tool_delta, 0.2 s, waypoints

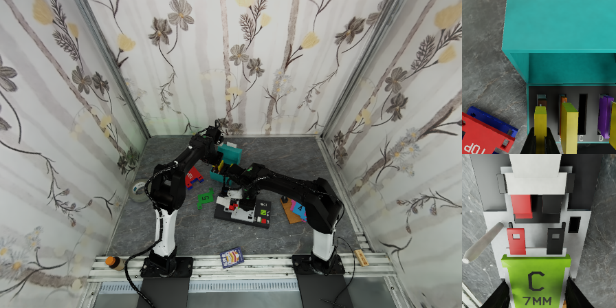R 74 813 367, -1 100 -1, 20 1 98, 54. L -82 790 588, 13 95 29, 93 -2 -38, 10. Camera 908, 0 78 63, 100 0 0

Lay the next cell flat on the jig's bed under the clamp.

R500500500500500500494 L496500508500500500493
